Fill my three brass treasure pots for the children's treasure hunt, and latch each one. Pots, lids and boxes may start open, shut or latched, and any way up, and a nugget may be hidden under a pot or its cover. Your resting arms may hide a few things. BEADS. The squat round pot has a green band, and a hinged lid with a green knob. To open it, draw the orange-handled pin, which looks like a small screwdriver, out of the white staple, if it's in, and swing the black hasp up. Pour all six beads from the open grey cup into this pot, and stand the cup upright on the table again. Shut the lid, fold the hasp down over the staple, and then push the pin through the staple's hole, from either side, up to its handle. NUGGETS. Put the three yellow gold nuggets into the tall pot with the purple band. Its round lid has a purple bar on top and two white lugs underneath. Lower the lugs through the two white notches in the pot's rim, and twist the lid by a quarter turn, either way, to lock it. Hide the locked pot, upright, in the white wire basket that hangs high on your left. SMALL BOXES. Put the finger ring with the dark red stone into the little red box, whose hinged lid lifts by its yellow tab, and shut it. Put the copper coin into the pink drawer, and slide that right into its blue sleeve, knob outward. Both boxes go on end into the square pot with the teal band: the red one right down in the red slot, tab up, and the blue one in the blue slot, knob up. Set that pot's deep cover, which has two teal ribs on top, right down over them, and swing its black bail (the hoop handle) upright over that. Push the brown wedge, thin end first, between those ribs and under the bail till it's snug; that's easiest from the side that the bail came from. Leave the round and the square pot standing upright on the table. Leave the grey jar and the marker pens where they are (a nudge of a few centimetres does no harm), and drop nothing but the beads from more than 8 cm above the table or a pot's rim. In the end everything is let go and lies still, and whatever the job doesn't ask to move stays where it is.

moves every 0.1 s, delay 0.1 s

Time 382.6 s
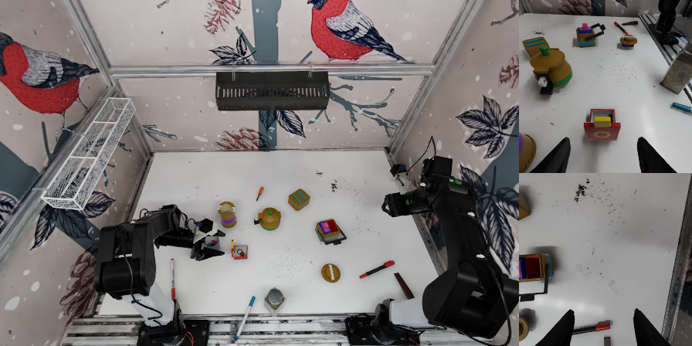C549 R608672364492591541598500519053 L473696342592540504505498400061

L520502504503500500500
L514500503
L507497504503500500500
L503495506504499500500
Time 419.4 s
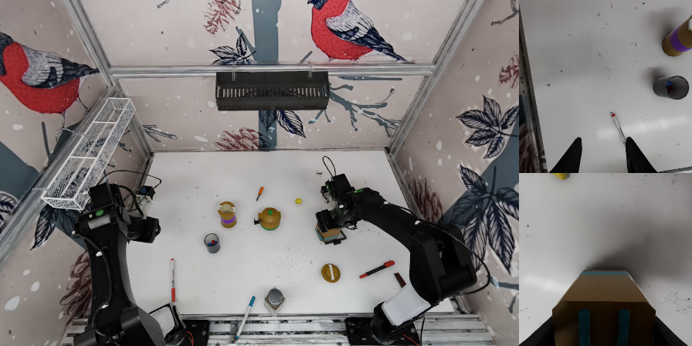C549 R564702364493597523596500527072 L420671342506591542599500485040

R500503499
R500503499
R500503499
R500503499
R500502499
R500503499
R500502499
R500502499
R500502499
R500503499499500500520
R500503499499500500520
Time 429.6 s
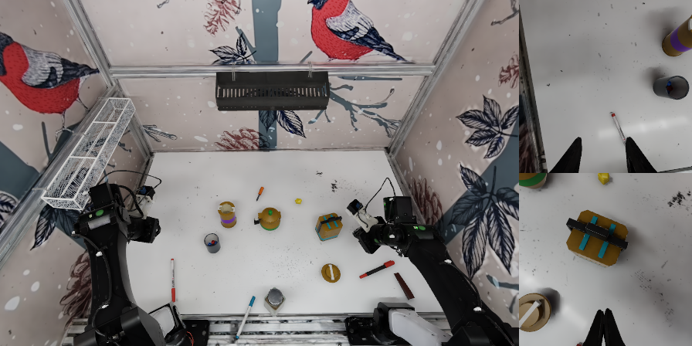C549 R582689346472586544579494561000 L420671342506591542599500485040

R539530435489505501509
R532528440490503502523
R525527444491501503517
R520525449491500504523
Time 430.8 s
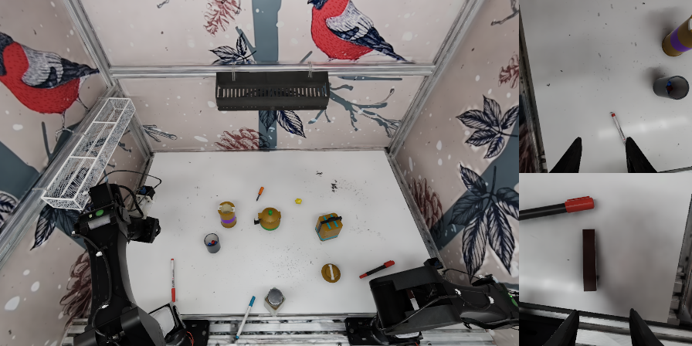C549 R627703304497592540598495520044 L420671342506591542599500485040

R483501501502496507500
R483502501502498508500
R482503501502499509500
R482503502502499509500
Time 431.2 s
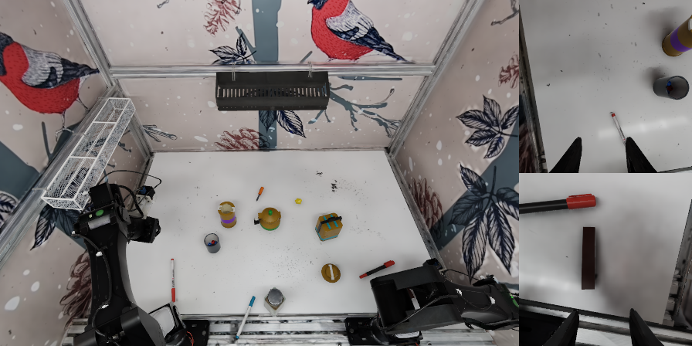C549 R627702304497592540597493524044 L420671342506591542599500485040

R484503502501500509500
R487502501501500507500
R491502500501500505500
R494502500
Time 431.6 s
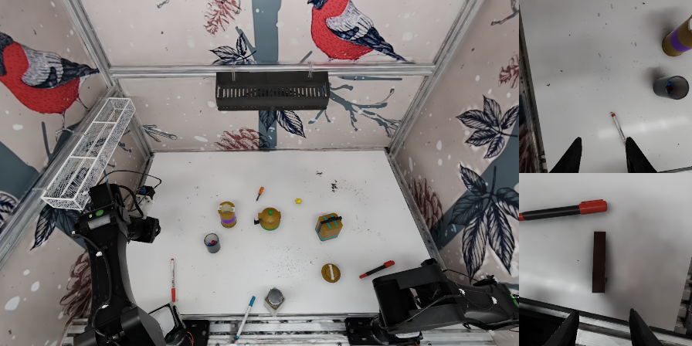C549 R624703304491591541597498525044 L420671342506591542599500485040

R497502500
R498502500
hold
hold
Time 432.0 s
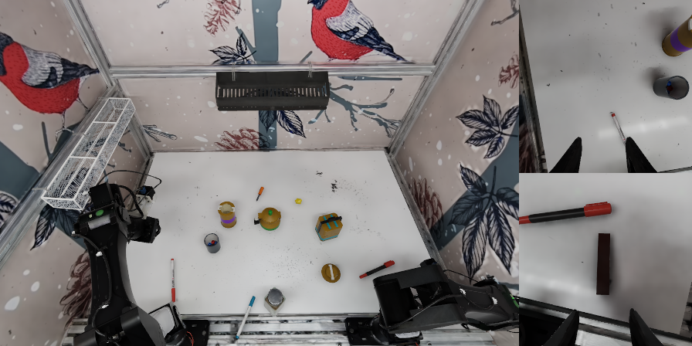C549 R623703305489590541597500525044 L420671342506591542599500485040

hold
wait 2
R505516506500503497500
R509532513500505494500
R503538515500503497500
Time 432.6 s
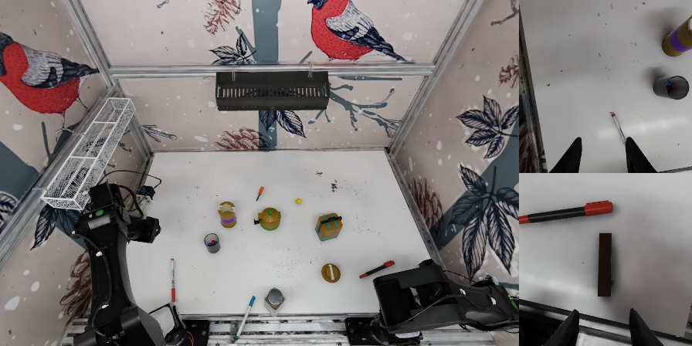C549 R622706305489590541597501524044 L420671342506591542599500485040

R501532515500501498500
R507517510500502497500
R510507507501502496500
R511502504500503496500
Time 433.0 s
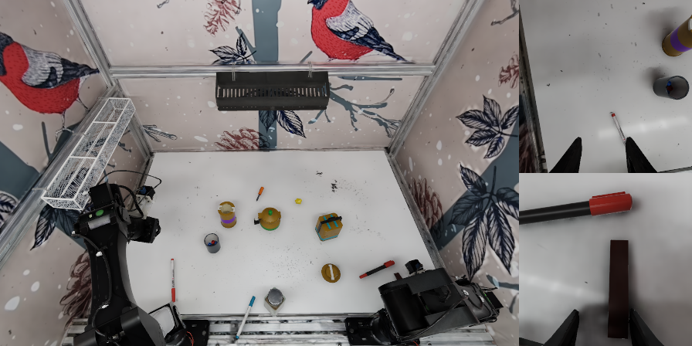C549 R619715308486590541597503525044 L420671342506591542599500485040

R508502502500502497500
R506502501499502498500
R505502501
R504501500
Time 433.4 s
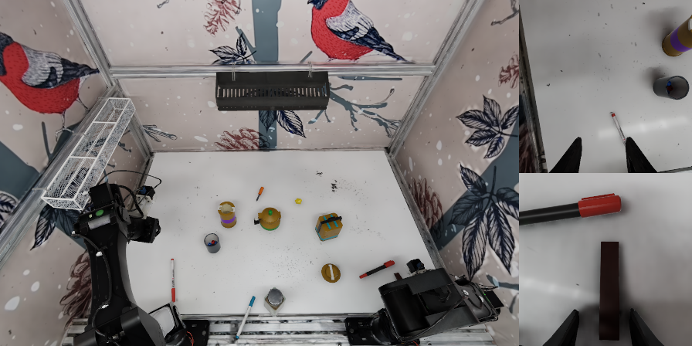C549 R620715309489590542597501524044 L420671342506591542599500485040

R503501499
R502501498
R501501498
R502501498
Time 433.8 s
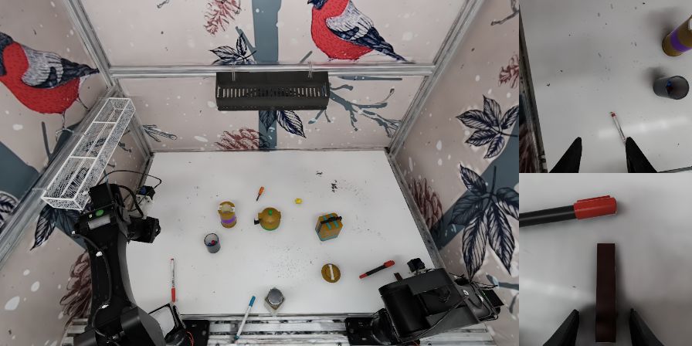C549 R621715310489590542597501523044 L420671342506591542599500485040

R502501498
R501501498
R501501498
R501501498
R501501498
R501501498
R501501498499499499491
R501501498499499499491
R500501498499500499482
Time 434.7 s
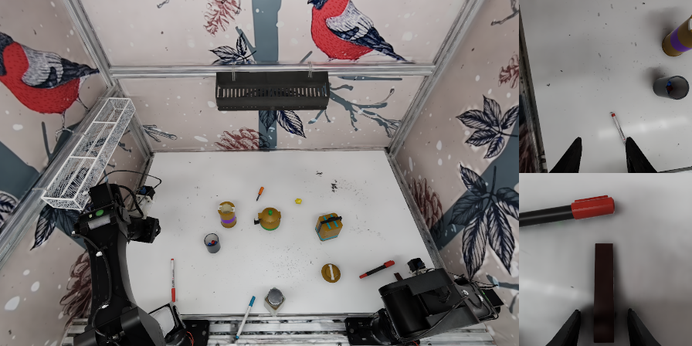C549 R621715310490590542597500523039 L420671342506591542599500485040

R499501498499499500482
R499501498499499500482
R500501498499499500488
R500501498499500500492
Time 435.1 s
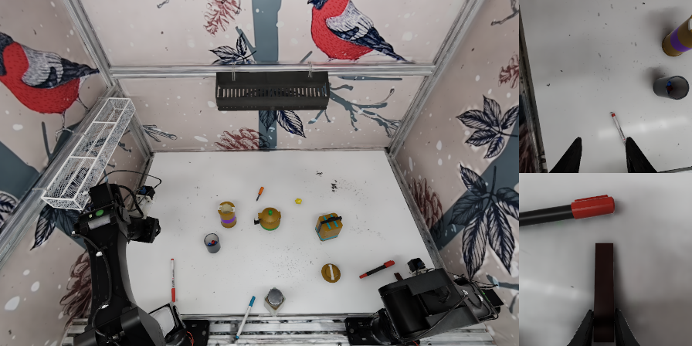C549 R621715310490590542597500523016 L420671342506591542599500485040

R500501498499500500493
R500501498499500500494
R500501498
R500501498
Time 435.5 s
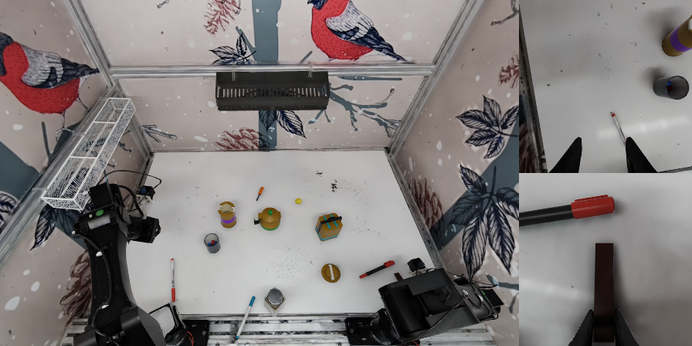C549 R621715310490590542597500523016 L420671342506591542599500485040

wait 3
R488482496495505507490 L524500509506504496500
R475463493491511515490 L549501518513508492500
R470444503489511513490 L570503522516514489500
R469432517490509509490 L576502522518515487500
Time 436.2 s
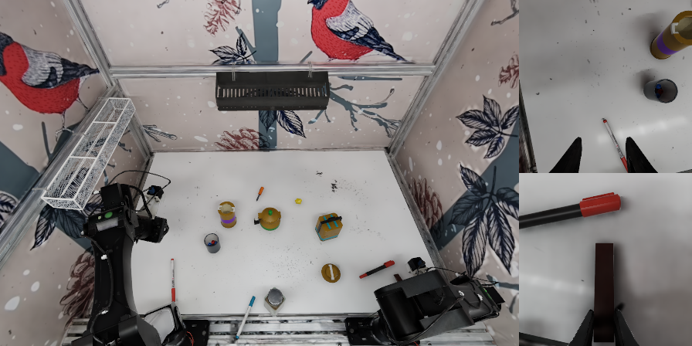C549 R619711308488592536598505519016 L429673344512588545597499478040

R465438527493507505490 L575501524518515487500
R465447529495509504490 L576501524518516486500
R464465527497511503490 L578498523519516486500
R466476528500512501490 L579496524520517485500
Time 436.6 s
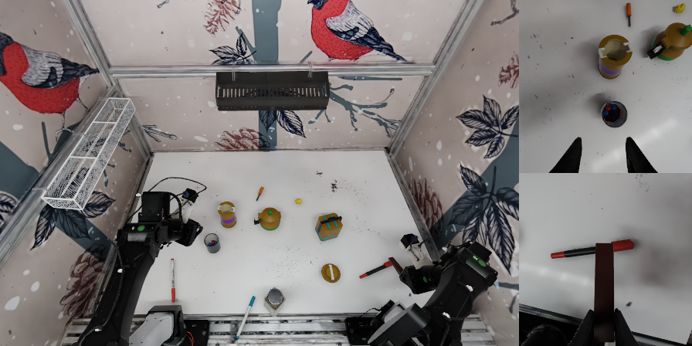C549 R610694317488595528597505524016 L454677348532580551590492457040

R465484531505512500490 L580493522520517485500
R466485536510512499490 L580491523520517484500
R464485542516512499490 L581492522519518484500
R461486545520512501490 L581493520519518484500
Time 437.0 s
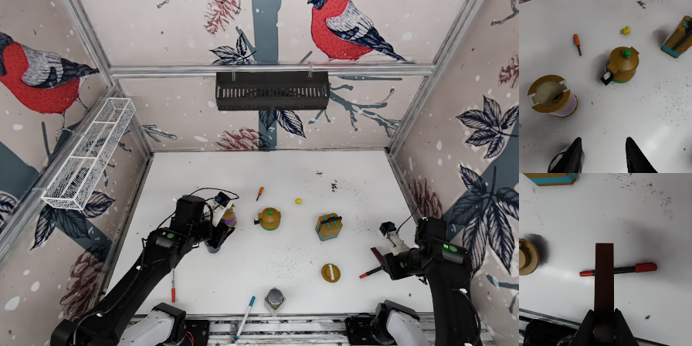C549 R597691324490596527596502526016 L480680351552568552577490437040

R450490547519507504490 L582492518519518484500
R442492549517503506490 L582490516520519483500
R445497548511502506490 L582489514519519483500
R452505545505502505490 L581489512519520483500
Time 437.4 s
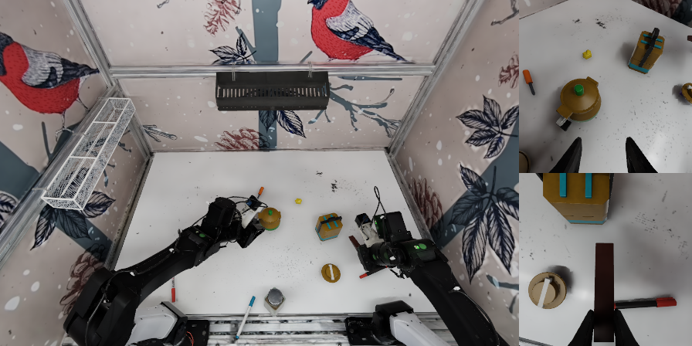C549 R580692333491593536595497532016 L504685354568557545560490421040

R470499536506505505490 L582486512519520482500
R481487529509505507490 L584478515521521481500
R487475525513504508490 L582485517519519482500
R489476520511503508490 L578498514516518485500
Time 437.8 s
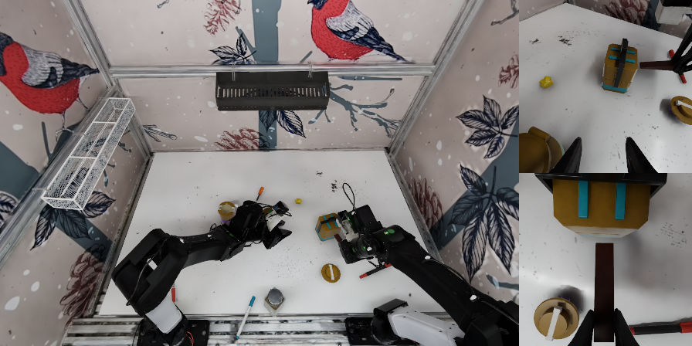C549 R573699338493595530595497531016 L527691356581547534543492410040

R489477518510502507490 L552497509512512489500
R489478517510501507490 L529490505510508491500
R490481515508501506490 L513477503509504492500
R493488509505500505490 L510475505509503492500
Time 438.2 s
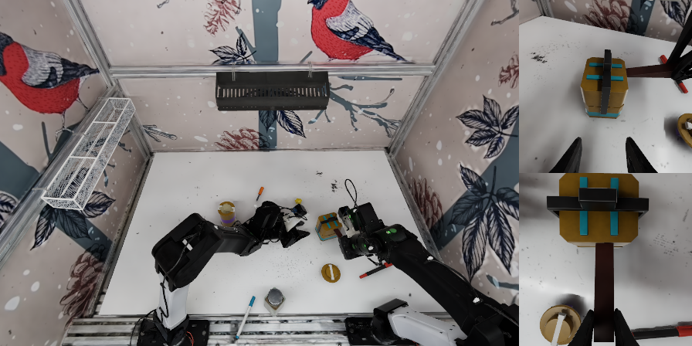C549 R572695341491593536596498529016 L541697358587541527532494406040

R495495504502499503490 L509478504508502494500
R497499500 L509479504507502494500
R498501499 L507483503506502495500
L505488502504501497500
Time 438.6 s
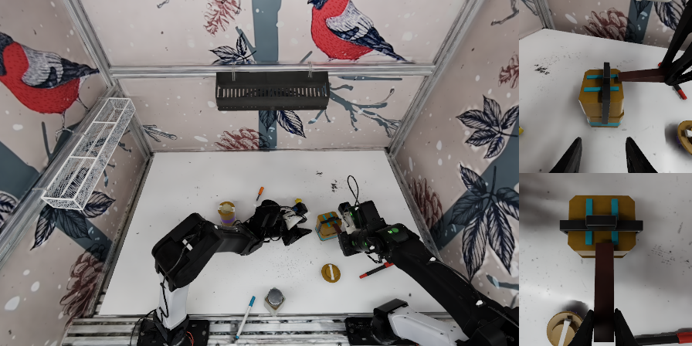C549 R571693343489591540596499529016 L543693359589536528531497405040

L502495500
L501498499
hold
hold
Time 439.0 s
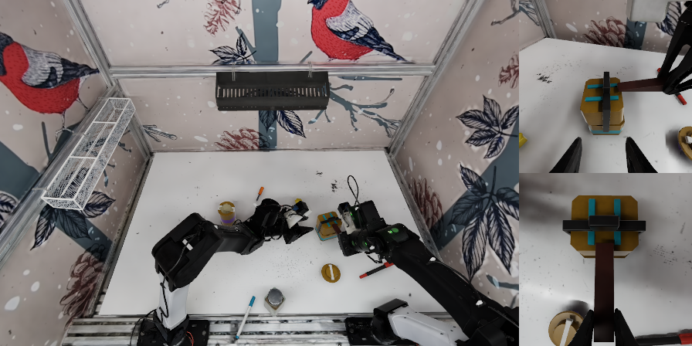C549 R571693343488591540596500529016 L544691359590534528530500405040

hold
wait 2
L514505504
L529510507
L536515509
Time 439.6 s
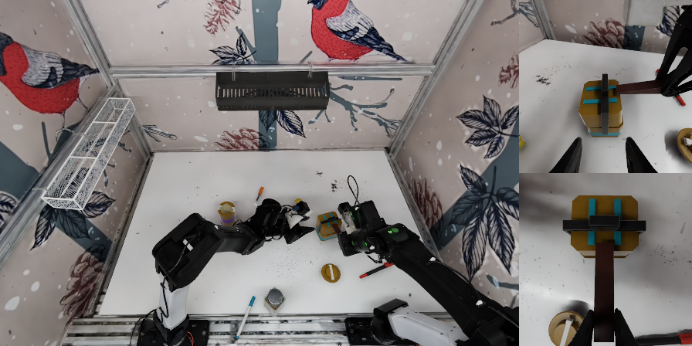C549 R571693343488591540596500529016 L546690360591532528529501404040

L533525508498500502500
L517525507497499503500
L506518506497498503500
L499513505497497502500
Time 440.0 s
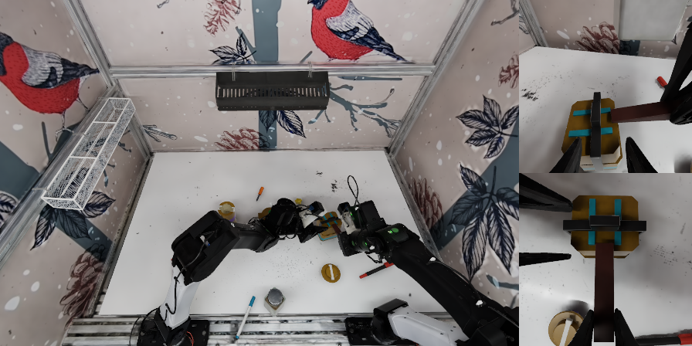C549 R571693343488591540596500529016 L556692361592531525526502403040

L498512504497497502500
L499512503497498502500
L499512503497498502500
L499512502497498502500
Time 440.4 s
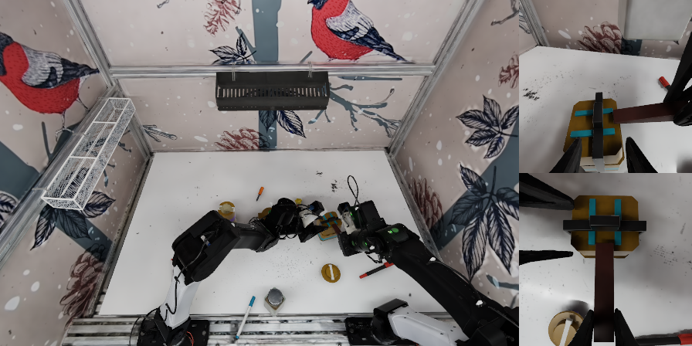C549 R571693343488591540596500530016 L557692361591531526527502404040

L499511502497499502500
L499507501
L499503501
hold
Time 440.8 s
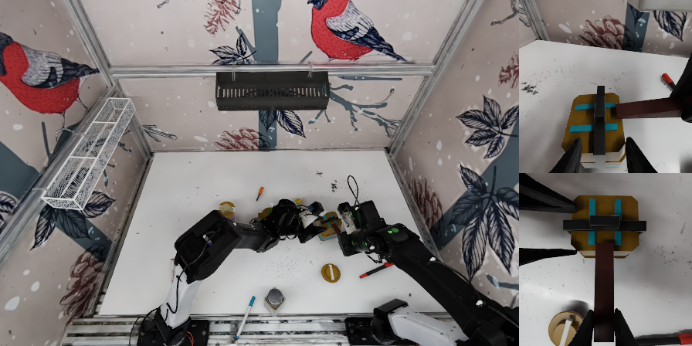C549 R571693343488591540596500530016 L556695362590533527528500404040

L499501501500500501491
L499501500500500500491
L499500500500500500482
L499500500500500500482
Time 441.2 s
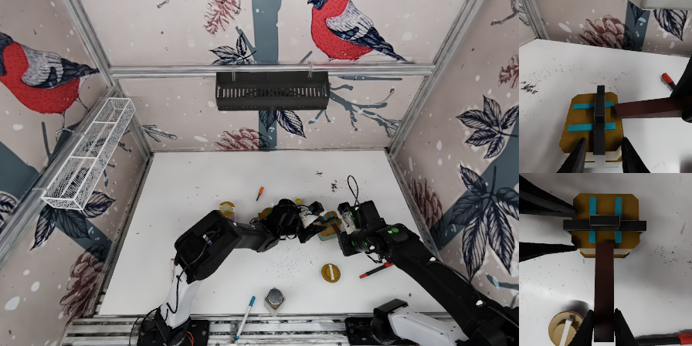C549 R571693343488591540596500530016 L556695362590534526528500404029

L500501500500500500483
L499501500500500501488
L499501500500499501494
L499501500500499501495
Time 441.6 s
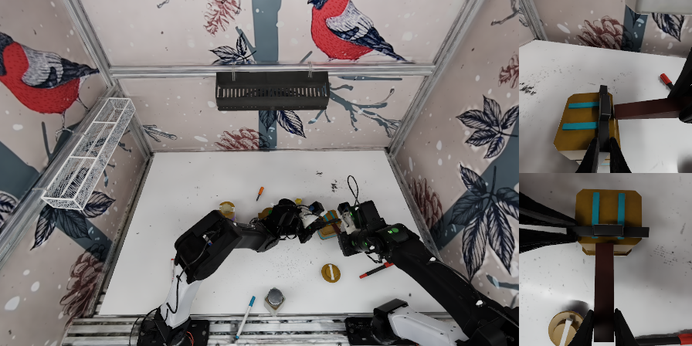C549 R571693343488591540596500530016 L557695361591533526527500404011

hold
L499501501
L499501501
hold
L498501501
L498501501
L499501501
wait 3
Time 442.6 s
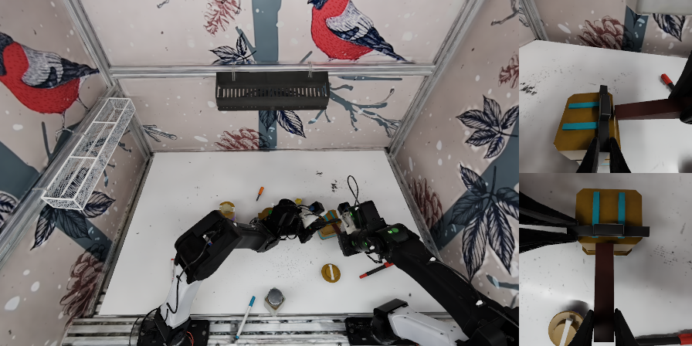C549 R571693343488591540596500530016 L557695361591533526528500404011

hold
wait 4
R501503505
R501506511499500498490
R500505510
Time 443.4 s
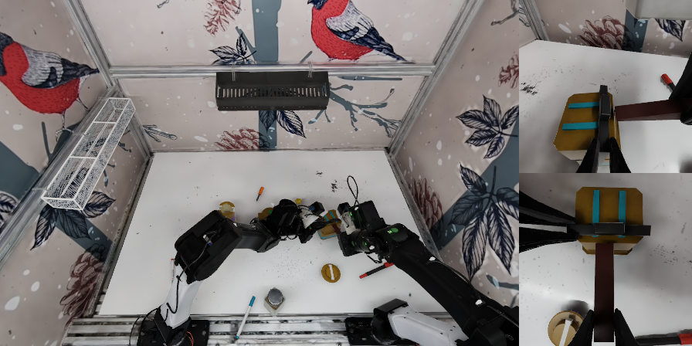C549 R571694343488592538596500530016 L557695362590533527528500404011

R499500509
R499493509504500501490 L499501499
R499492509505500501490 L499502498
R499492509505500501490 L499501498
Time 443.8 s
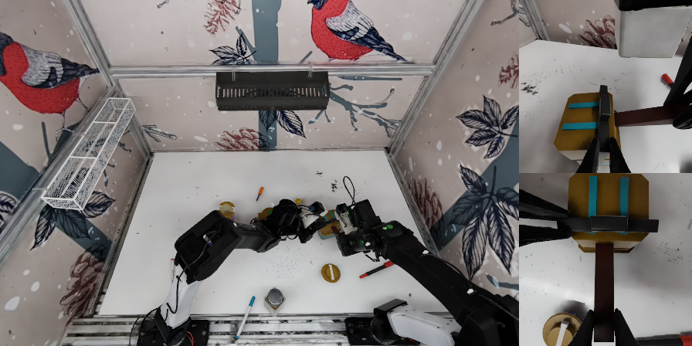C549 R571696344490593535595499530016 L557695362590533527529500404011

R499492509505501501490 L500502498
R499492509505501501490 L500501498
R498492508504501502490 L500501498
R498493508504501502490
R498493507504500502490 L500501498
R498493507504500501490 L500501498
R498494506503500501490 L500501498
R498496505 L500501498
